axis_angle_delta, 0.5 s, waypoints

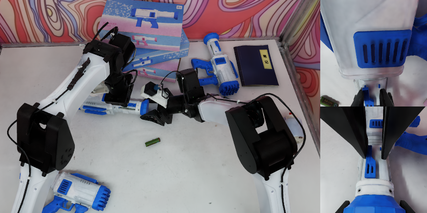R 440 8 28, 14 87 -48, 98 -17 -3, 59. L 452 72 60, 1 -14 -99, 98 -19 4, 20. Camera 20 -17 795, 49 -3 -87, -3 -100 2

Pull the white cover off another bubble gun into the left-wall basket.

right position: 0.0 -0.1 -1.5; rotation: -0.98 0.08 -0.16 3.2; gripper: 1.8
left position: -0.3 -0.4 2.9; rotation: 0.34 0.93 0.13 0.4; gripper: 0.0
